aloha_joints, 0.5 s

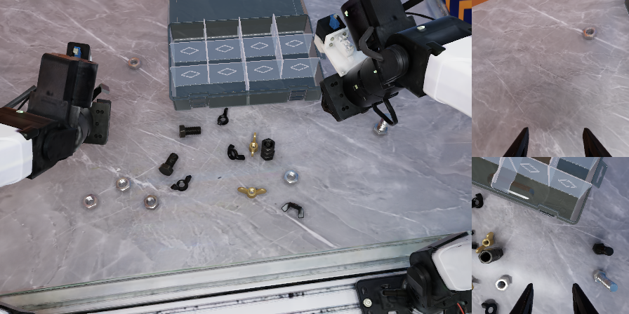R joints 16 77 58 -45 0 -4, 303 -219 126, 42 11 -90, 32 -95 3, 40. L joints -25 83 45 -12 -22 -6, 357 206 94, 70 9 -71, -11 -97 -23, 56. Camera -101 6 706, 48 -7 -87, -14 -99 0
[-0.438, 1.454, 0.794, -0.207, -0.380, -0.099, 0.59, 0.279, 1.347, 1.010, -0.783, 0.006, -0.062, 0.42]

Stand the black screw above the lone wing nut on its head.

[-0.588, 1.635, 1.097, -0.686, -0.338, -0.197, 0.42, 0.037, 1.260, 0.922, -0.630, -0.005, -0.024, 0.42]
